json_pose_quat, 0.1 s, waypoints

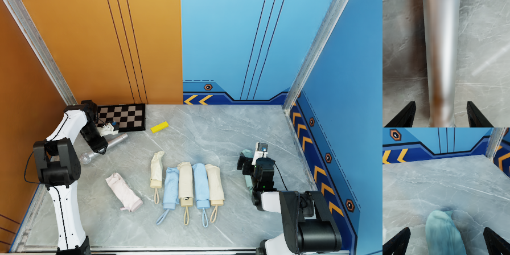R 384 -317 85, 92 -10 -38, -12 -99 -4, 95. L 457 361 41, 1 1 -100, -75 -66 -2, 65. Camera -102 -41 889, 62 -1 -78, -1 -100 1
{"right": {"position": [0.384, -0.317, 0.085], "rotation": [0.019, 0.830, -0.061, 0.554], "gripper": 0.095}, "left": {"position": [0.457, 0.361, 0.041], "rotation": [0.007, -0.912, 0.410, -0.005], "gripper": 0.065}}

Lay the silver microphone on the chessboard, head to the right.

{"left": {"position": [0.457, 0.361, 0.027], "rotation": [-0.004, -0.912, 0.409, 0.003], "gripper": 0.064}}
